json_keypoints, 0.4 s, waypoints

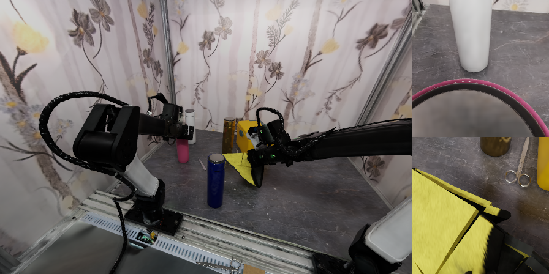R 276 -1 145, 60 45 -66, 60 -80 1, 9. L 361 349 174, 85 11 -51, 12 -99 -1, 101. Camera -283 25 536, 84 25 -48, 29 -96 0
{"right": {"points": [203.7, -54.8, 224.6, 267.5, 10.3, 145.1, 284.9, -12.9, 145.3]}, "left": {"points": [258.2, 335.6, 234.8, 368.1, 289.0, 173.3, 353.3, 408.6, 174.3]}}

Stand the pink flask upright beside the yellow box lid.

{"right": {"points": [203.8, -54.7, 224.4, 270.2, 6.8, 144.9, 282.1, -9.2, 145.1]}, "left": {"points": [260.1, 337.2, 218.4, 370.0, 291.7, 155.9, 353.5, 411.4, 156.7]}}
